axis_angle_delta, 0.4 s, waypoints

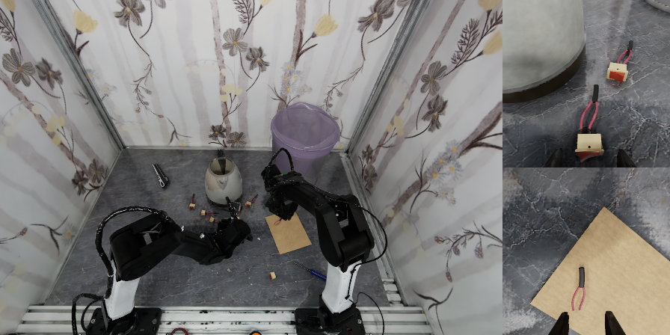R 344 -186 65, 15 -13 -98, -58 -82 2, 27. L 333 -10 27, 83 -14 -53, -18 -98 -3, 37. Camera -114 -52 864, 65 -2 -76, 0 -100 2

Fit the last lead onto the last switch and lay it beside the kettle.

right position: 0.0 0.0 0.0; gripper: 2.6
left position: -9.1 -4.8 4.9; rotation: 0.26 0.33 -0.91 29.2; gripper: 4.3
